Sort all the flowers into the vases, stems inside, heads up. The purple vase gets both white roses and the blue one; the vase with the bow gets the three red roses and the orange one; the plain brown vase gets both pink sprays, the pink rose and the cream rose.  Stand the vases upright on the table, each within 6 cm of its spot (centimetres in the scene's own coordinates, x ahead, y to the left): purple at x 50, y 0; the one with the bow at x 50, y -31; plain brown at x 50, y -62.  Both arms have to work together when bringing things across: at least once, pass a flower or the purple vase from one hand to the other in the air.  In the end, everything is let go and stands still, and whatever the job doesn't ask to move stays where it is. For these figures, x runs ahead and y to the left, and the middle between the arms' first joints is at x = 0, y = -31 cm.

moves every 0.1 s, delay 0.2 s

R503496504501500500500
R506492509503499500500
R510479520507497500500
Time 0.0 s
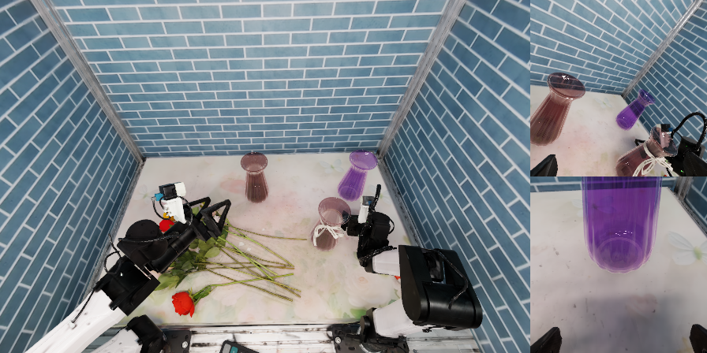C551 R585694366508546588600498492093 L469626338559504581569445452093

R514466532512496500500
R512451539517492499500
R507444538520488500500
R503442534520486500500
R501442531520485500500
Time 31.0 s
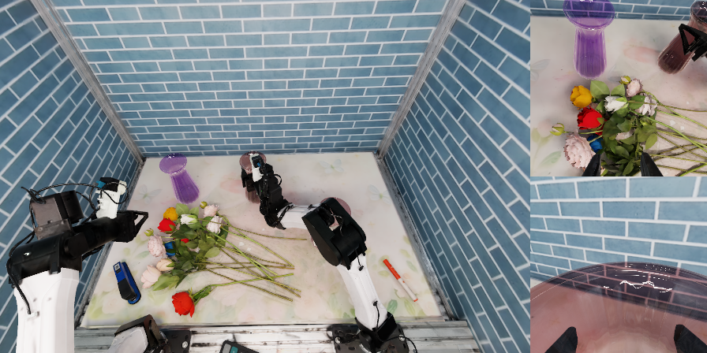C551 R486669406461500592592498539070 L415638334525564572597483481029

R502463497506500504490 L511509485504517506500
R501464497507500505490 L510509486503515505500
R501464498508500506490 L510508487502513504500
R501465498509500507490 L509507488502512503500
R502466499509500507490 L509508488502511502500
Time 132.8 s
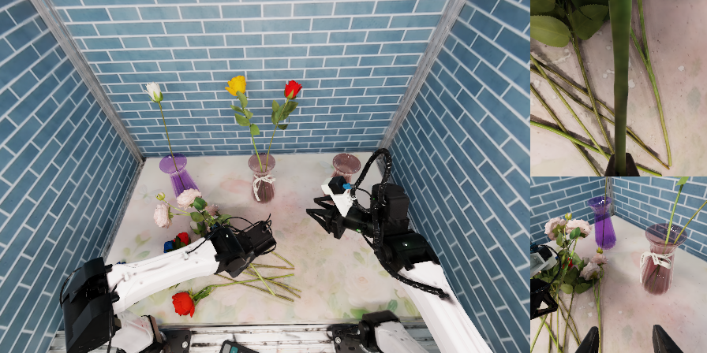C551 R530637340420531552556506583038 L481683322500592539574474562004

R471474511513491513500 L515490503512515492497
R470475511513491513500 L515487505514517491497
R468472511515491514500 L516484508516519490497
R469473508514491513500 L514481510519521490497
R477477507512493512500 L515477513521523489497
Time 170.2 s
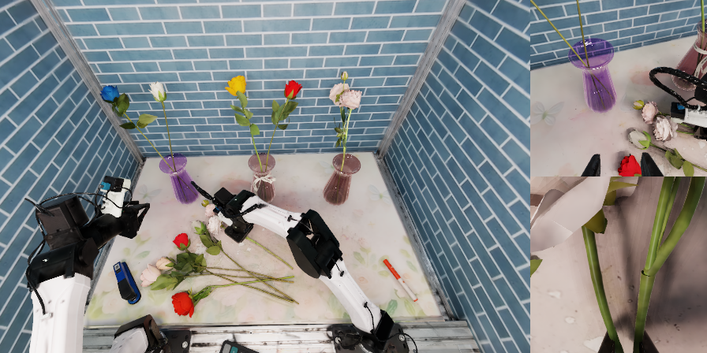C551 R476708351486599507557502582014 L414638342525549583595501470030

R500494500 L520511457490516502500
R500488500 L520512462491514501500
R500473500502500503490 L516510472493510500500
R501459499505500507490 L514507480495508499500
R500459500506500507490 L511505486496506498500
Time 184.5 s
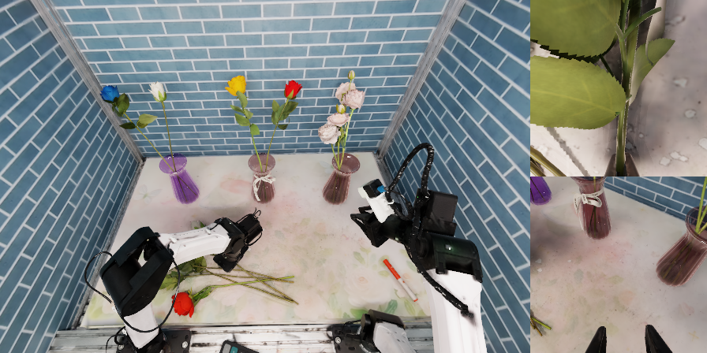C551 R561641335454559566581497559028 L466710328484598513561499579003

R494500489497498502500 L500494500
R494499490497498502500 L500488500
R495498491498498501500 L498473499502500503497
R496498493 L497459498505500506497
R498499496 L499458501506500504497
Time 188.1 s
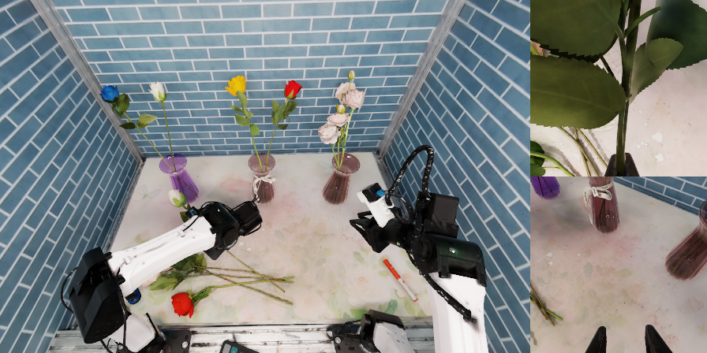C551 R560641331451561563579500561028 L457675333465586537563493577003

L478468527511507506497
L484473523510506504497
L485471525510506504497
L485470526511507504497
L481466530512507505497
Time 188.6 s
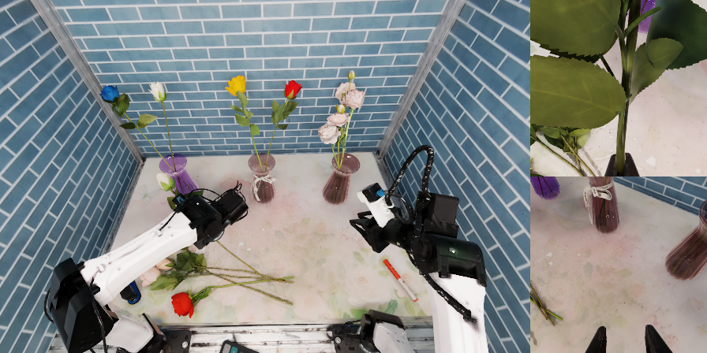C551 R560641331451561563579500561028 L449665339462580546568490573003

L486471525511506504497
L487468526512506504497
L487467528512506504497
L483462531514506505497
L488466527512505504497
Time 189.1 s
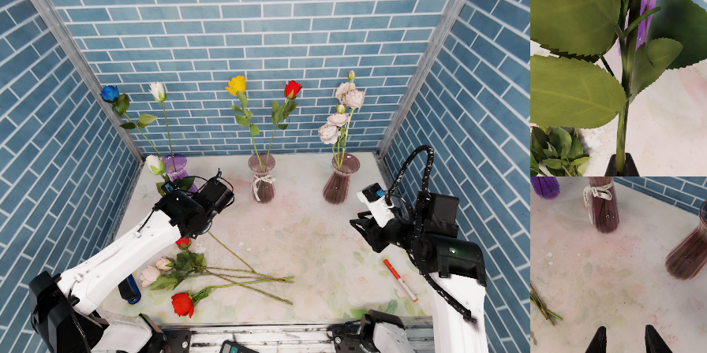C551 R560641331451561563579500561028 L441656345461574555572487568003

L489464527513505504497
L488462529513506504497
L483458531515505505497
L488463526514505503497
L490459527515505503497
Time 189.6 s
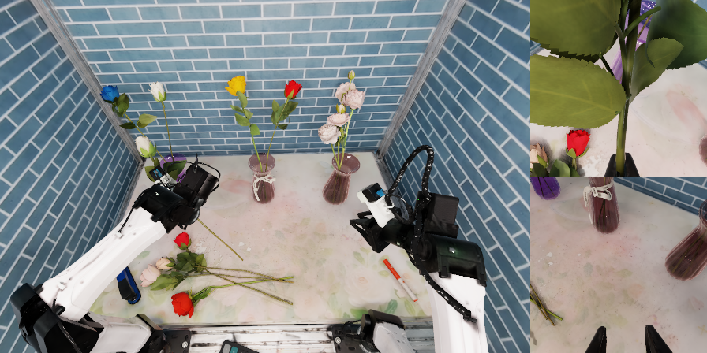C551 R560641331451561563579500561028 L434646353460566564576485564003

L489457528515505504497
L485452532516505504497
L489458527515504503497
L490456526516505503497
L490453527516506504497
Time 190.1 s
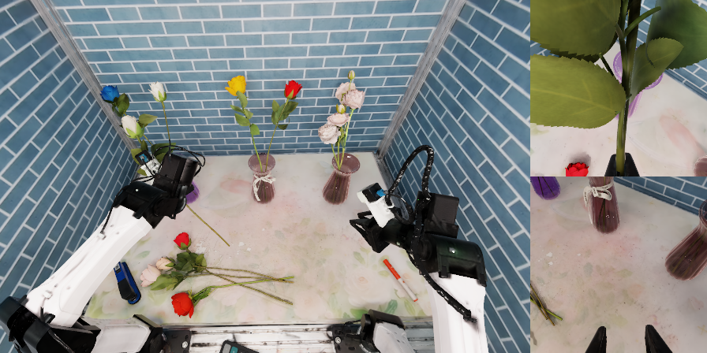C551 R560641331451561563579500561028 L427635359458556571579483559003

L486447530518506504497
L492453527516506502497
L494453527517507502497
L494451528517508503497
L490446531518508503497
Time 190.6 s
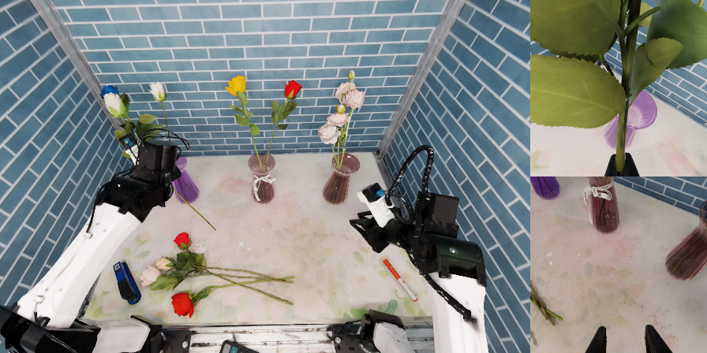C551 R560641331451561563579500561028 L420623366456546577581483556003

L494452528517508502497
L496453530517508503497
L496455533516509505497
L492450536518508506497
L496456531516508504497
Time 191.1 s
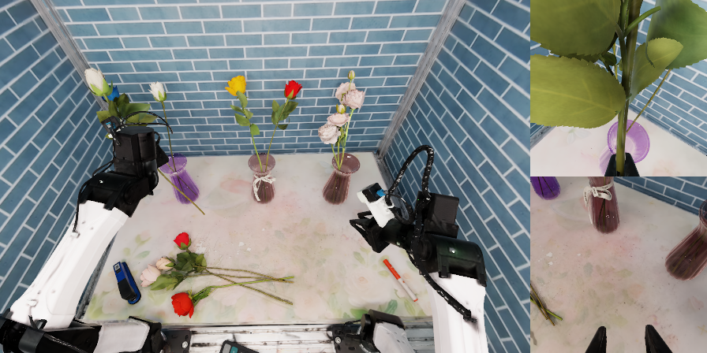C551 R560641331451561563579500561028 L414611371457534583583481551003

L496454530517508505497
L495451532518509506497
L491445535520509507497
L495454529518508506497
R494503500499498499500 L496454530519509507497
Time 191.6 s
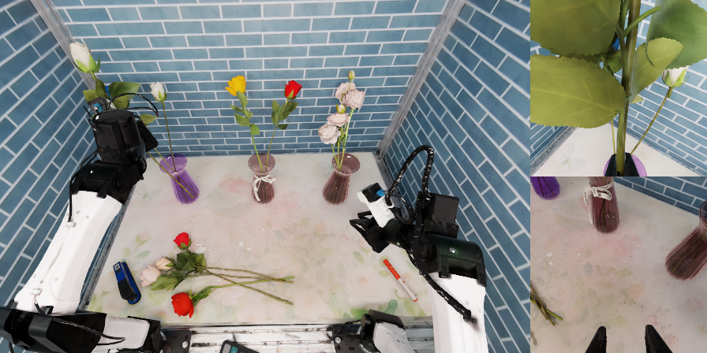C551 R560641331451561563579500561028 L408600379458523588586481547003

R489506500498497498500 L495452532519509508497
R489506501498497497500 L495454529519508507497
R482512502495495495500 L497458527518508507497
R474517503493494492500 L500463523517508508497
R471519503493493492500 L500463522517508507497
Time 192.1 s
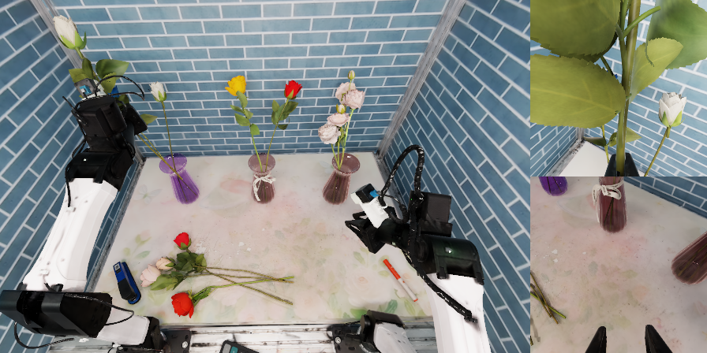C551 R556642330450562560576499565028 L402591387459512591589482542003

R472521504493495490500 L499467521516507507497
R473521505493496489500 L500471520515507507497
R469522505493495489500 L501472519515507508497
R468521505494496489493 L502476518515507508497
R468519506495496489493 L502480517514507507497
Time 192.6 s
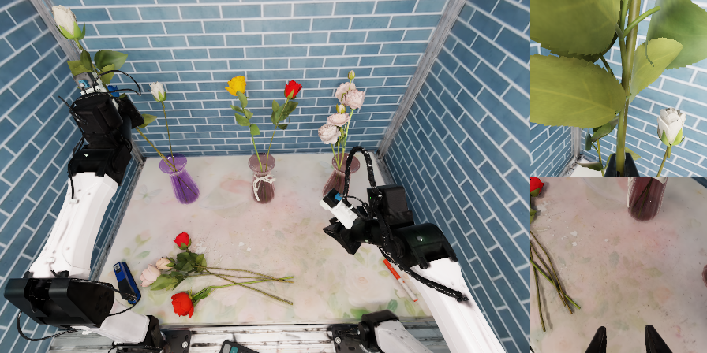C551 R541649329448573544563499577028 L400589393462505592591484538003

R467516506496496489500 L503485517513507507497
R479511507498499492500 L503489516511506506497
R478512505498499492500 L504497517510506506497
R475514503498497491500 L505502516509506507497
R465517502496495490500 L505505516509506507497
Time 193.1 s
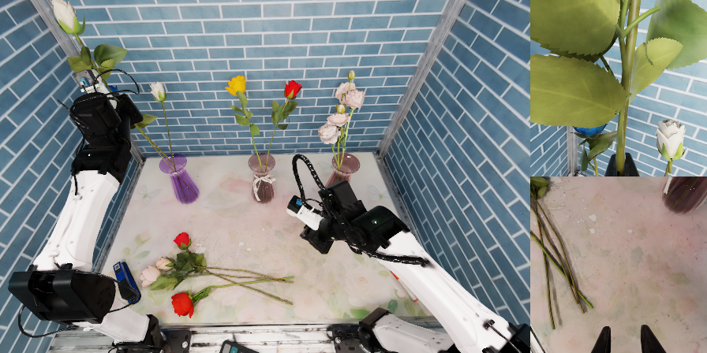C551 R527657329454583531553498584021 L399587396464498593593486535003

R475515502497497492500 L505499513509506506497
R476515502497497492495 L506500512510506506497
R474515500498496492495 L507504512510506507497
R466518499497494490500 L508512513509506508497
R476517498497496491500 L508503510509506507497
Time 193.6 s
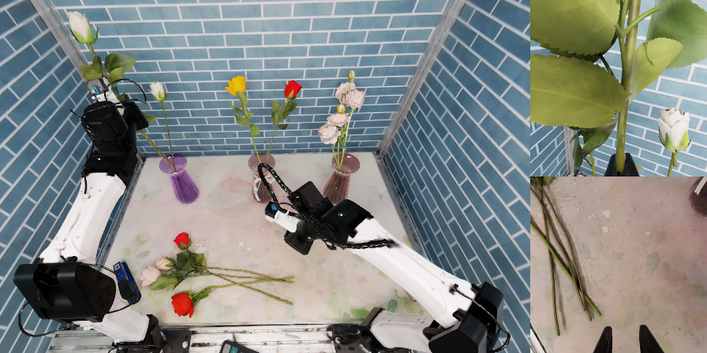C551 R516662329460588523546498589019 L399593399466497594594489534003

R478518498497497491500 L510502509510506507497
R477518497497496490500 L512506509510507507497
R469521494495494489500 L514516510509507507497
R479519494496496490500 L512508509509507507497
R482521493496496490500 L513505509510507507497
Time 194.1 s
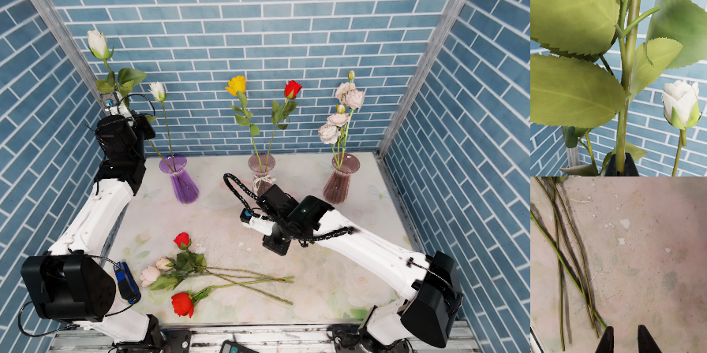C551 R501668328466593516536497593017 L400606401468499595594495532003

R481521492496495489500 L516507509510508508497
R472524492495493488500 L519516509508508508497
R481521492496495489500 L518511509508508507497
R485523491495495488500 L519511509508508507497
R485523490496495487500 L518511507508508508497
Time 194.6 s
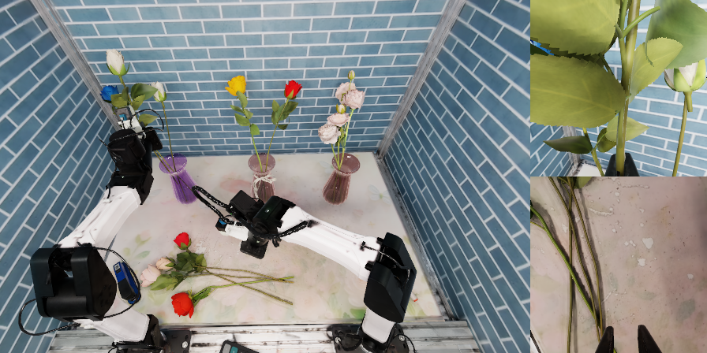C551 R488674327472595510528498596017 L401615402469499595595499531003

R476526490495493487500 L520517507508508509497
R485524489496494488500 L518512507507507508497
R491525488496494487500 L518512507507507508497
R494521489496495488500 L517508506508507508497
R490520491497494489500 L517508505508507507497
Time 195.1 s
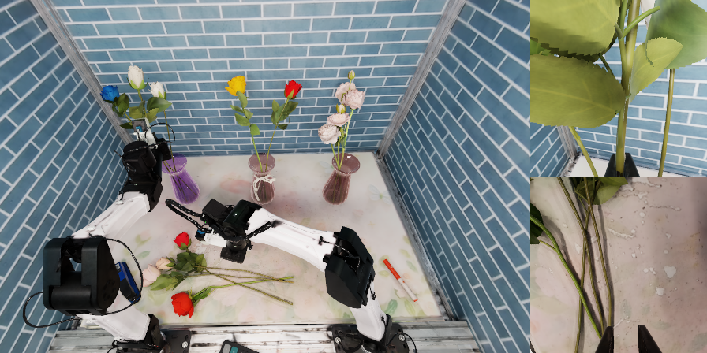C551 R475682325479598504519500598017 L405627404473501596596506527003

R492521489497494489500 L517509506507506507497
R498520489497495488500 L516505505507506506497
R505516491497496489500 L513498504509506505497
R507513493497497490500 L512495503509506504497
R509512493498497491500 L511495503509505504497
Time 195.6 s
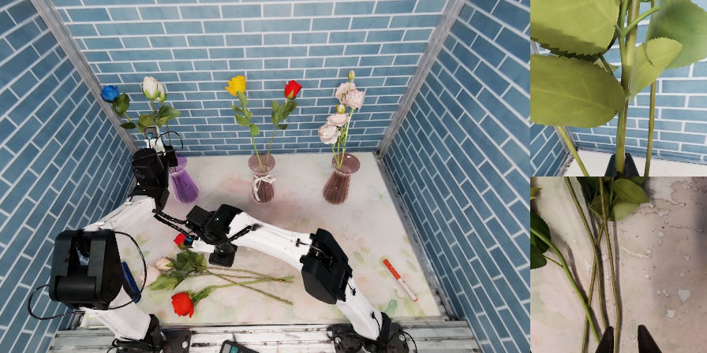C551 R467687323485599501513501599017 L409636405476503597596512524003

R507513493498497491500 L512497503508505504497
R507514492498497491500 L513499504508506504497
R506514492498497491500 L513500504508506504497
R507514492498497491500 L512500503508505504497
R508512493498498492500 L512497503508505504497
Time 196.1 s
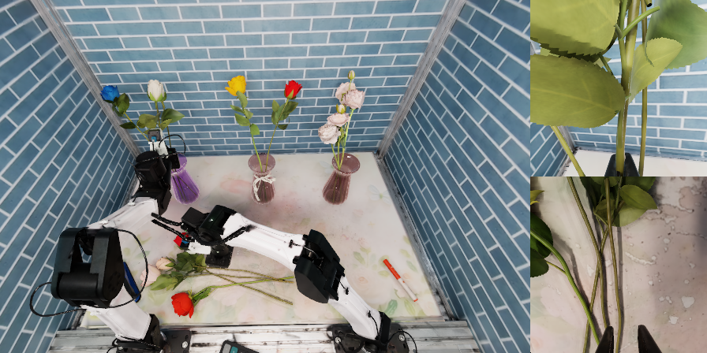C551 R465688322487599500511502599017 L410639405477503597596514523003

R510511494498498492500 L511493502508505503497
R511510494498498492500 L509490502509505502497
R511510495498498492500 L509490502509505502497
R511510495498498493500 L509490502509505502497
R512510494499499493500 L508490502508505502497
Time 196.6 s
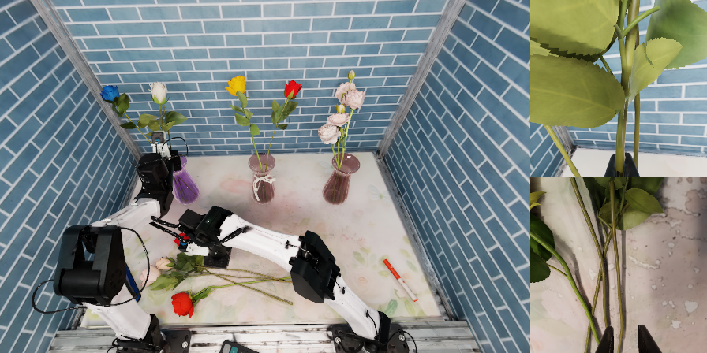C551 R464689322488599499510502599017 L411641406477503597596516522003

R511509495499499493500 L508490502508504502497
R509508496499499494500 L506488501508504501497
R507507497499500496500 L504488501507502501497
R504504499 L502488500506501500497
L501490500504500500497
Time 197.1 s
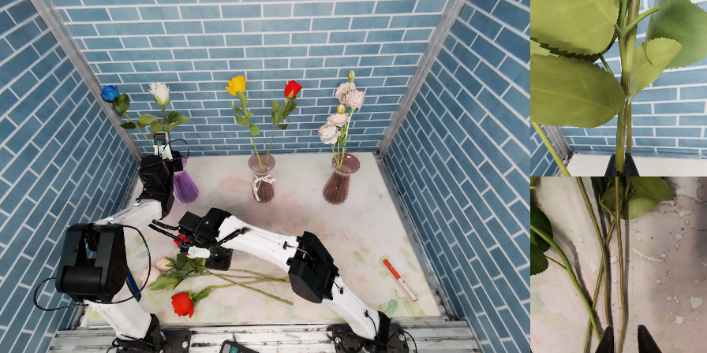C551 R466691320493600498509502600017 L412641406480500598597517519003

L500492500
R499497500 L500495500
R499497500 L499497500
R499497500 L499497500
R499497500 L499498500
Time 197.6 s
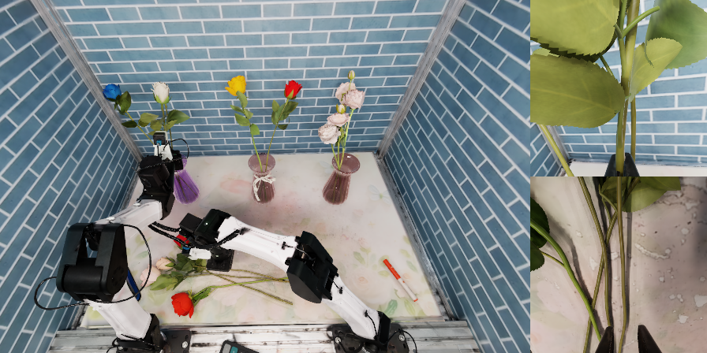C551 R467692320495600498509503600017 L413639406481496598597517519003

R499497501 L499498500
R498497501 L499498500
R498497501 L499498500
R498497501 L500498500
R499497501 L500498500
R499497500 L499498500
R499497500 L500498500
R500497500 L500498500
R500497500 L500498500
R501505500500498501500 L500498500500500500530
R502513500500497501500 L500498500500500500530
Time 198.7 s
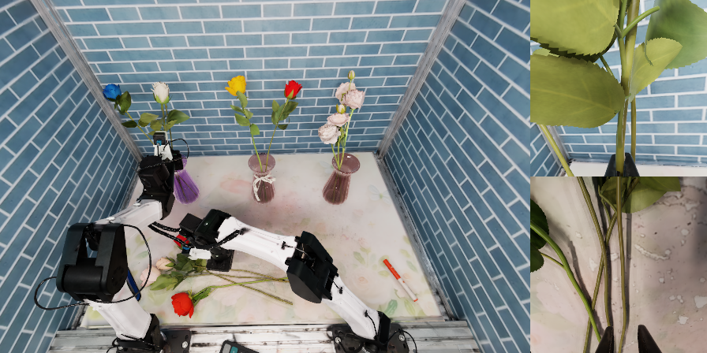C551 R467693320495600498509503600017 L413639406481496598597517519003

R503526500500496502500 L500498500500500500521
R500535502501496503500
R496525503501496504500
R491520505502497505500 L501499492
R489519506502498505500 L502498485
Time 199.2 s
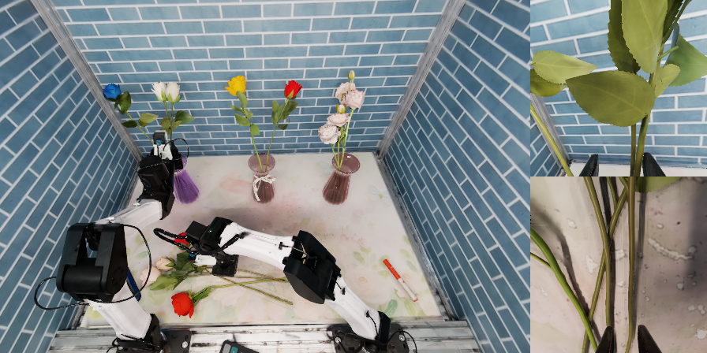C551 R470701319498600497507503600017 L413638406481496598597517519032

R493520504501498503500 L504497471499501500500
R496518503 L506497458
R497514503 L505498458498501499500
R499513502 L503499457495503500500
R501514500 L500505456491505500500
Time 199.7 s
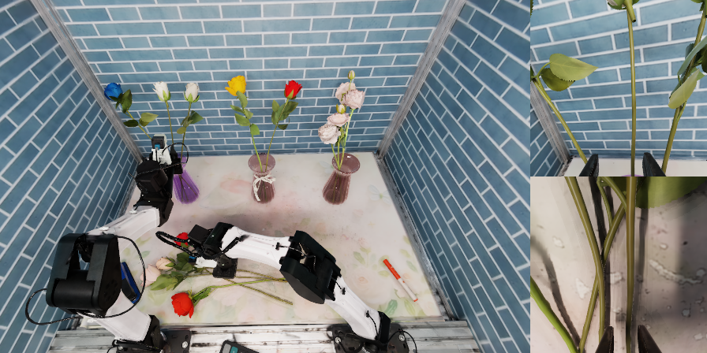C551 R467707320493600499506501600017 L415636399483496598597517517032

R502513500 L499511462489506500500
R502513500 L500515462485509500500
R503512500 L499521461481512500500
R503513499498499498500 L498527467481511500500
R503512499498499498500 L501528463480512500496
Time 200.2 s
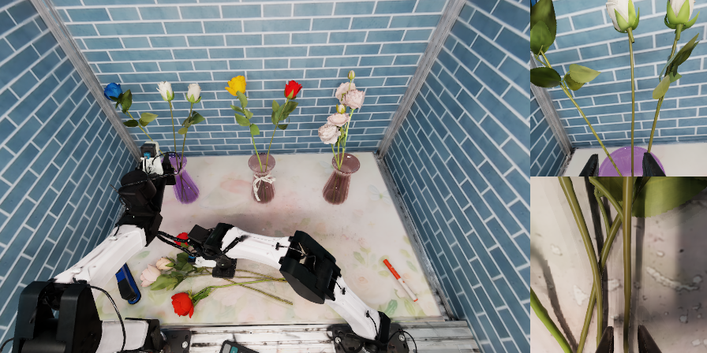C551 R467707320492600500506501600017 L417630385489498599598517511032

R502511499 L504532461478514500500
R502509499 L503534464479512500500
R501504499 L504531460479513500500
L506532458478514500500
L505530460479513500500
